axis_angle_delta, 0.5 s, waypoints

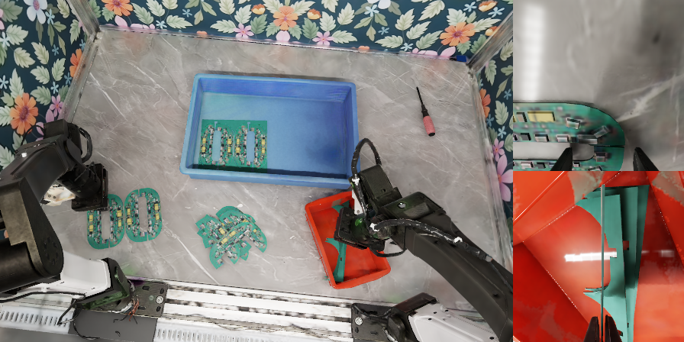R 173 -175 54, 3 23 -97, -16 -96 -23, 2. L 213 401 16, -2 -1 -100, 96 28 -2, 45. Camera -10 16 824, 38 2 -92, 10 -99 2

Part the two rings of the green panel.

right position: -0.1 -0.1 -0.2; rotation: -0.51 0.46 -0.73 0.4; gripper: 0.0
left position: -0.1 0.0 -0.9; rotation: 0.51 -0.86 0.00 0.1; gripper: 4.1
